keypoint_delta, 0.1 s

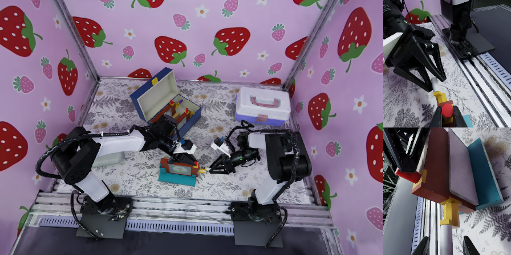R 96 822 340, -89 39 -25, 11 70 70, 36. L 16 766 347, 83 42 -37, -41 0 -91, 11. Camera 911, 1 83 56, 100 -1 0

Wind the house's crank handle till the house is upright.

R506497501503500492502505500 L500500500490500479510500521
